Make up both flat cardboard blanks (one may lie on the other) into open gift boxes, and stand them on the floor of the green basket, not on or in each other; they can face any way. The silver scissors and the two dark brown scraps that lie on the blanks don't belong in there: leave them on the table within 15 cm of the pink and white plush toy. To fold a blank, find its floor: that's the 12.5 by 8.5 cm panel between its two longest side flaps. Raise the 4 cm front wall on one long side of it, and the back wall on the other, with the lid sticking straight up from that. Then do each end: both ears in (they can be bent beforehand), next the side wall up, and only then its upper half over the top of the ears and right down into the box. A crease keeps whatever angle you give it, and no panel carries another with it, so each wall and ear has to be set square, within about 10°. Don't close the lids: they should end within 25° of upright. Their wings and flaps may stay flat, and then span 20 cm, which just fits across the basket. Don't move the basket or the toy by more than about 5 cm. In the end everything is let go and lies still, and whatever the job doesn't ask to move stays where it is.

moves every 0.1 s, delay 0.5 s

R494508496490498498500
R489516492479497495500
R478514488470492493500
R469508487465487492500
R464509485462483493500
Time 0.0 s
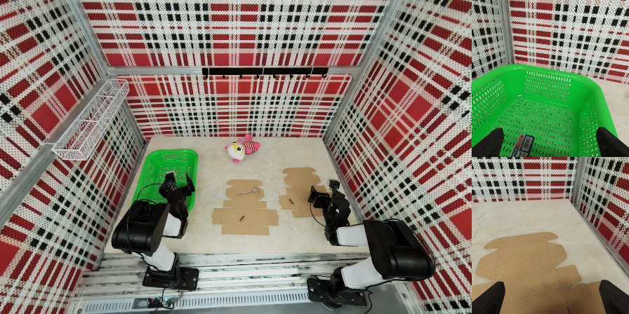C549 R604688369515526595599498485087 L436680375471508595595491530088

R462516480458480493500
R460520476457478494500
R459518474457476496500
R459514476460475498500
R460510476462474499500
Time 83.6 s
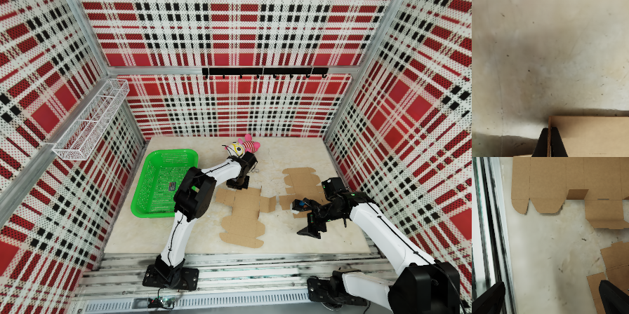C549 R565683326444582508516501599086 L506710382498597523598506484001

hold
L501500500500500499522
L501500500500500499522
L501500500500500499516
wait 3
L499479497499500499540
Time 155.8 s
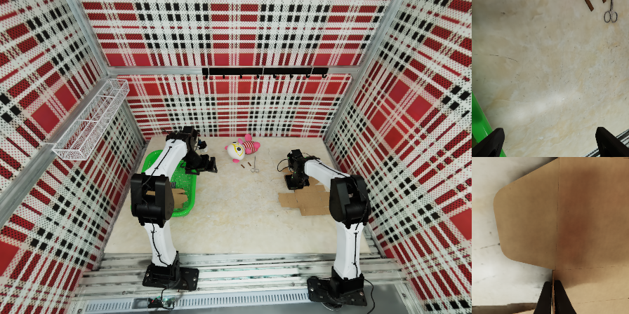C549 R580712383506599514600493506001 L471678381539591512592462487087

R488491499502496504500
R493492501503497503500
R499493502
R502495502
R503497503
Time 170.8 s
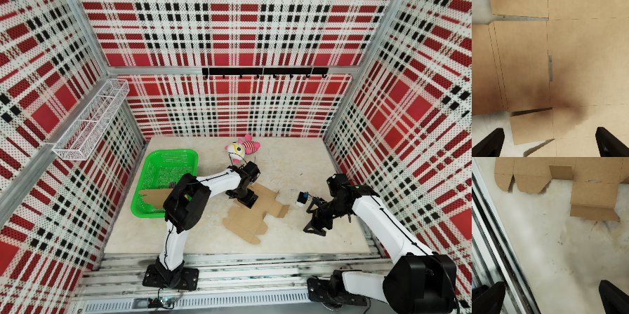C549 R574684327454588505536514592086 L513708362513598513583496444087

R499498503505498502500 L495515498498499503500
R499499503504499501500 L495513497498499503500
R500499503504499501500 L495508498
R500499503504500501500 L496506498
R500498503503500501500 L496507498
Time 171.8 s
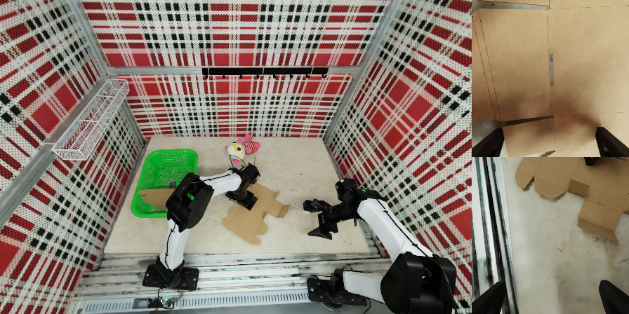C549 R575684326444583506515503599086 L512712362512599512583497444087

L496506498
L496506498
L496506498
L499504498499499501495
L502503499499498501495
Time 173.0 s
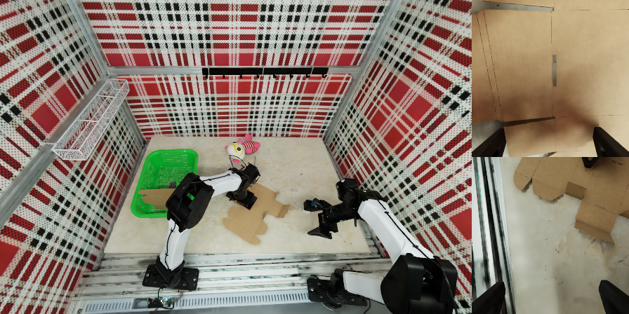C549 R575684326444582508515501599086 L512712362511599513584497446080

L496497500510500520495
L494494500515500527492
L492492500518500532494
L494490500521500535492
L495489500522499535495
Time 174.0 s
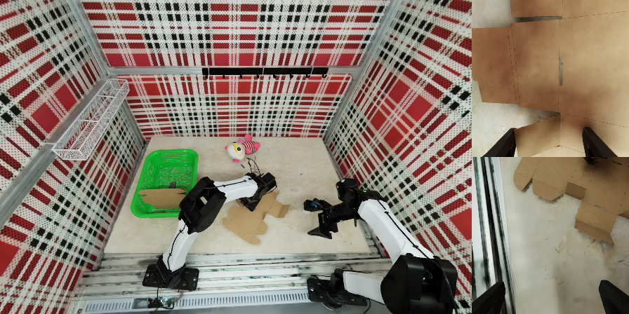C549 R575684326444582508515501599086 L513709363476590535577540450060

L515498491468507453496
L517496489469508453487
L519493489472508454488
L514491491481506466483
L507489494489504477488
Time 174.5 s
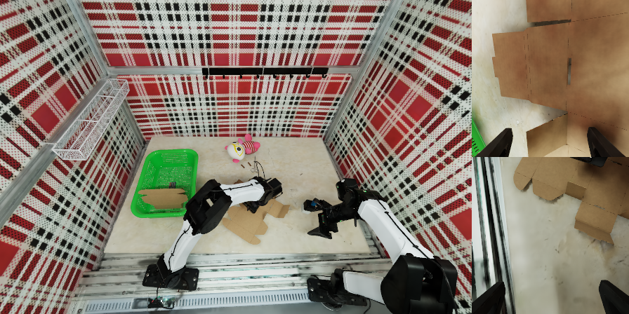C549 R575684326444582508515501599086 L512707363471587540575546452071

L508488495495504486460
L509488494497505490460
L511488493498505493469
L511485494498505493490
L507486495499504495500
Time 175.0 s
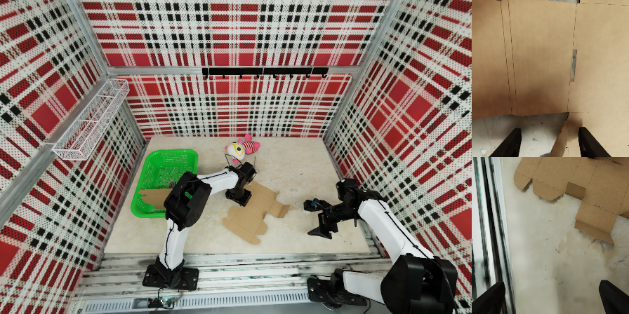C549 R575684326443582508515501599086 L509712363514599509586492449050

L506487496499504495500
L507487496499504495500
L508488494506504508500
L509489492512503520500
L507489494512502519500
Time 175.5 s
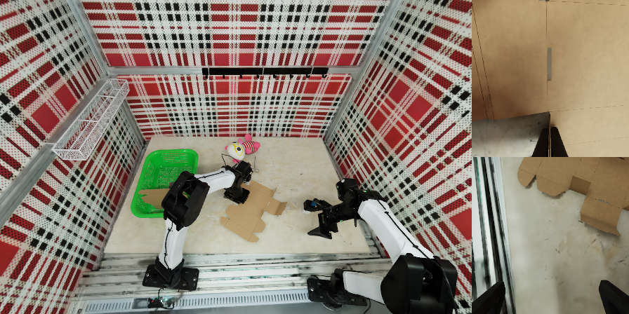C549 R575684326443582508515501599086 L510712362520598506585485449001

L505490499509501513500
L497490506506498506500
L494490511504496503500
L496490510504497502500
L498490510504497501500
L499491509503498501500
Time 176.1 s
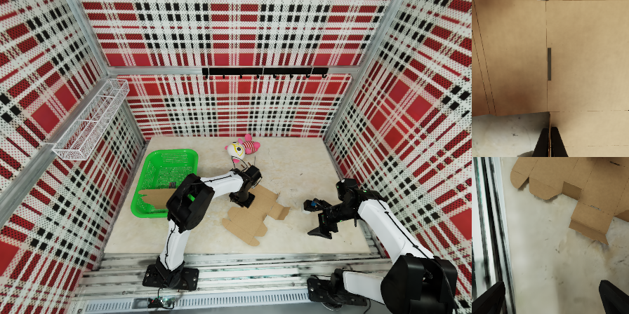C549 R575684326443582508515501599086 L513712358509599511582499443001

L501493506
L502495503
L502499500
L502500498
L502500498
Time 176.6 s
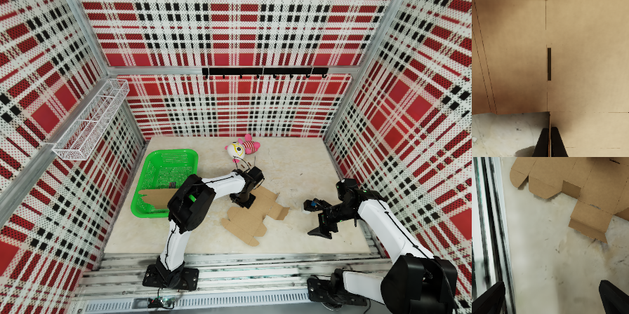C549 R575684326443582508515501599086 L512711359504599514583504445001

L502500499
L502500499
L502500499
L502500499
L502500499
L502500499
L502500499
L500494499500500499500
L498488500501499499500
L496487497502493499500
L495486493502487499500
L493486487503476499500
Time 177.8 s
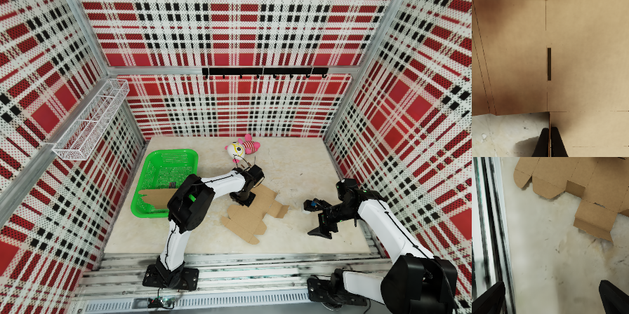C549 R575684326443582508515501599086 L512709360503599515584506446001

L491487482503468499500
L491490478503467500500
L492493477503468500500
L493494484503477501500
L494493489503485501500
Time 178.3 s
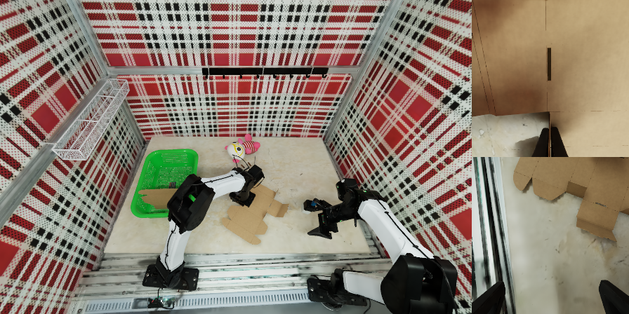C549 R575684326443582508515501599086 L511709360503599514587505452001

L494493496504492501500
L494493498504497501500
L494498498502499502500
L495501499
L496501499
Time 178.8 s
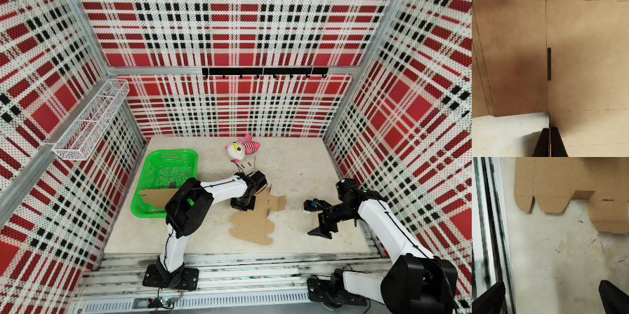C549 R575684326443582508515501599086 L511708353498599515598504482001

L496501499
L495500499
L495500499
L495500499
L495499499
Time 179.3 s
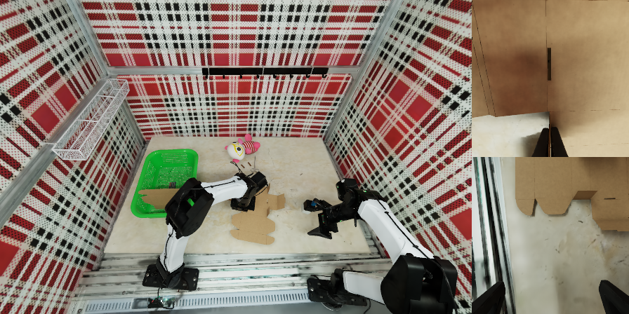C549 R575684326443582508515501599086 L511708352498599514599504487001

L497498499
L499496500
L500495500
L500496500
L500497500
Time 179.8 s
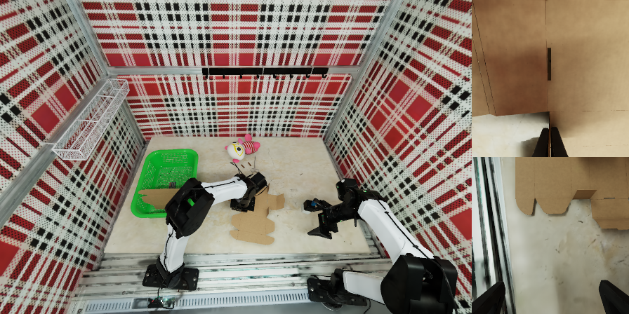C549 R575684326443582508515501599086 L511709352497599515599505487001

hold
hold
hold
hold
L500500499499500500522
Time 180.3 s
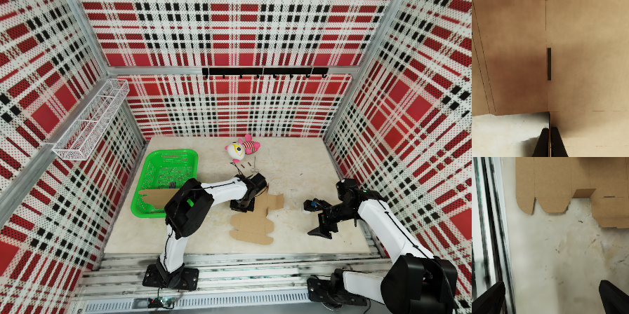C549 R575684326443582508515501599086 L510709352496599517599506487001

L500500499499500500522
L500500499499500500516
hold
hold
hold
L499482499499500500540
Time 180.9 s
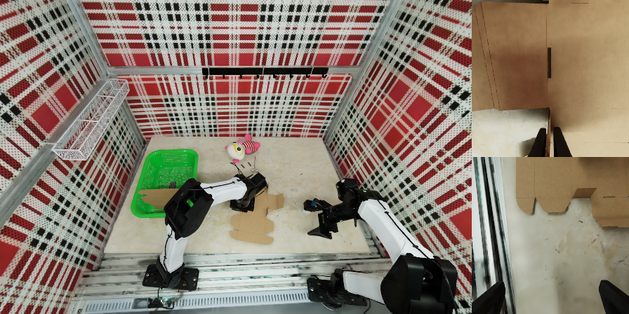C549 R575684326443582508515501599086 L510709352496599517599506487014

L496463498499500501540
L499453504500501500540
L501451511502501498526
L503470525504502498517
L504489535505503498505
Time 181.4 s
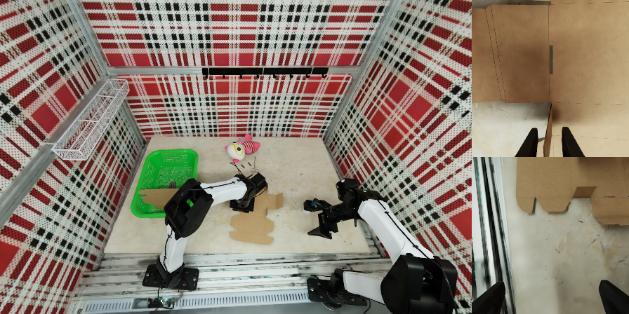C549 R575684326443582508515501599086 L510709352495599516599507487031

L504502555508503497500
L506511570510504496500
L508518573510504495500
L509519570510504494500
L509523554509504494500
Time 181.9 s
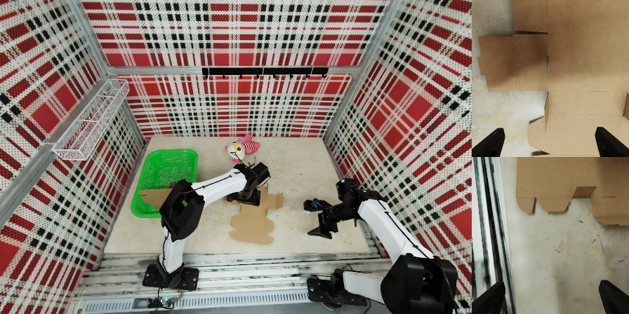C549 R575684326443582508515501599086 L512693355499598520599504486086

L510528541508503494500
L509535526506503496500
L506543516503502497500
L503545509499502500500
L502542508498502501500
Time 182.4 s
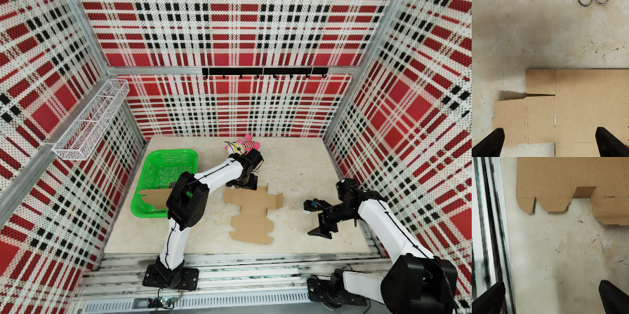C549 R575684326443582508515501599086 L511696377504596529599500487086

L501535507498501501500
L499531504498501501500
L498525503
L498522503
L499519504
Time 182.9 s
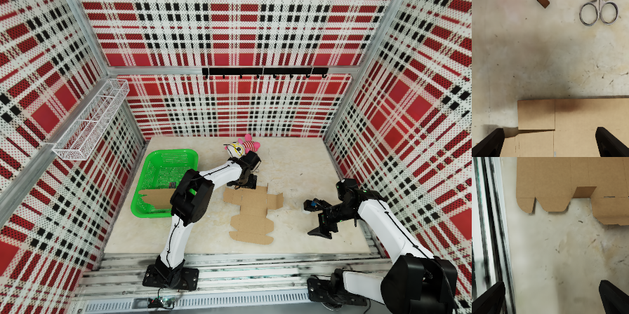C549 R575684326443582508515501599086 L512705383507594533599498486086

L499518503
L498518503
L498518503
L498516502
L499510501
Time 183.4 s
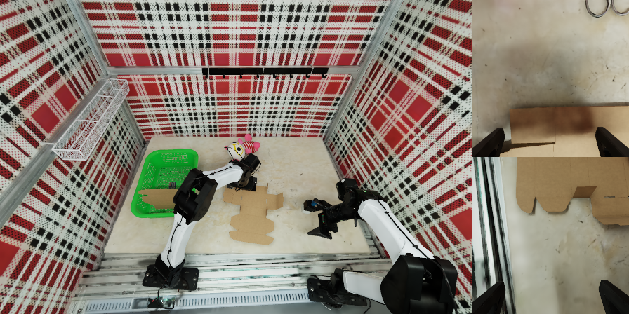C549 R575684326443582508515501599086 L512709383506594532599498486086

L499508500
L498508499
L498508498
L498508498
L498507498
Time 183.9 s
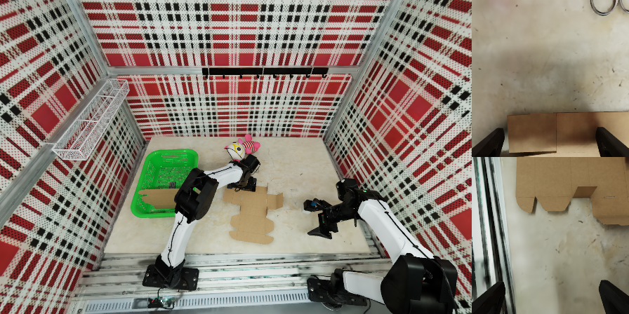C549 R575684326443582508515501599086 L513712384507594532599498486087

L498507498
L498507498
L498507498
L498507498
L498507498
L501505499499499501493
L504502500499498501493
L503502499499498501491
L502502498498499501495
L502502496498499502493
L503502495498499503495
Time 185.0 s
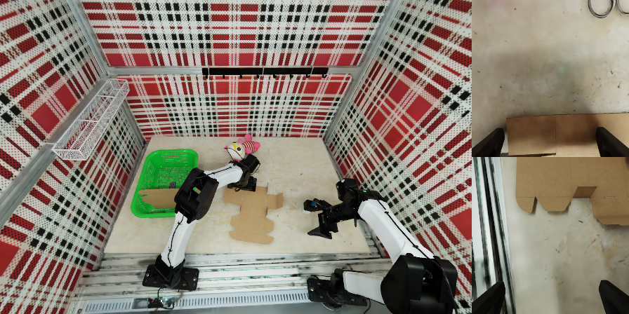C549 R575684326443582508515501599086 L513712385507594532599498485086

L501501494498499507493
L496501494498498511495
L491500492499498519492
L488499490500498526494
L484496488501498536492
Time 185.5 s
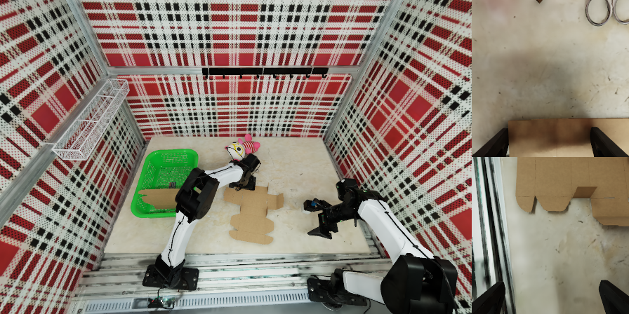C549 R575684326443582508515501599086 L513712386507594534599498485074

L482494485502498544495
L484488486503498547493
L486482487505498547495
L491484491503498530494
L496486494502498514500
